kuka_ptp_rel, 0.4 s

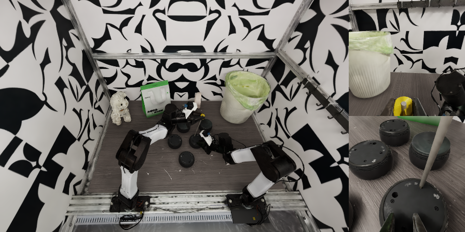R joints 21 97 28 37 -26 -15, 331 -93 56, 55 69 -48, 78 -62 -1, 22. L joints -30 112 74 44 54 -2, 376 -78 268, 9 -100 3, -100 -9 -3, 22. Camera -129 98 898, 63 -3 -78, -2 -100 2

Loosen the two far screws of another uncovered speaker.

R: PTP_REL {A1 0.03, A2 0.05, A3 0.06, A4 0.00, A5 0.02, A6 0.02}
R: GRIP(21.6)
L: PTP_REL {A1 2.78, A2 3.03, A3 0.99, A4 10.30, A5 2.33, A6 -9.14}
L: GRIP(0.0)
